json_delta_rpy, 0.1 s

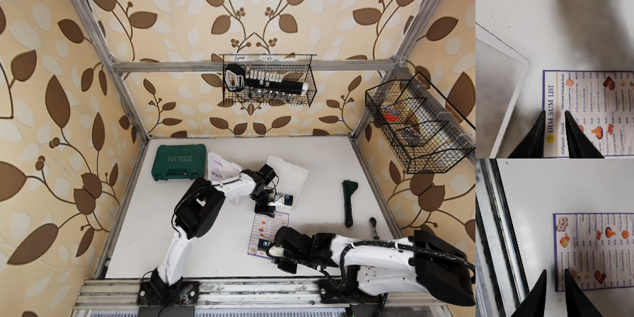R 106 -64 35, 15 43 -89, 97 -26 4, 25. L 286 -74 28, -15 -47 -87, -97 23 4, 29. Camera -125 62 885, 63 0 -77, -1 -100 -1

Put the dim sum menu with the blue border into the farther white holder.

{"right": {"position": {"x": 0.7, "y": -0.3, "z": -2.4}}, "left": {"position": {"x": 0.3, "y": -0.4, "z": 0.2}, "rotation": {"roll": -0.1, "pitch": -0.1, "yaw": 0.0}, "grip": 0.32}}
